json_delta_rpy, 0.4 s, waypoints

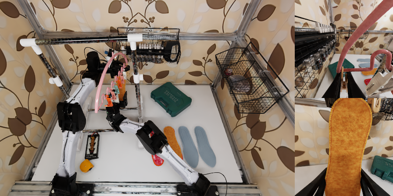R 522 115 158, 98 -17 9, -17 -99 2, 70. L 553 56 330, 4 -100 0, -100 -4 2, 14. Camera -120 -65 887, 64 1 -77, 1 -100 0

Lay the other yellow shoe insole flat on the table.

{"right": {"position": {"x": -69.5, "y": 6.5, "z": 30.5}, "rotation": {"roll": 0.8, "pitch": 3.4, "yaw": -0.2}, "grip": 0.71}, "left": {"position": {"x": 5.6, "y": 1.3, "z": 4.1}, "rotation": {"roll": -0.1, "pitch": -0.4, "yaw": 2.5}, "grip": 0.08}}
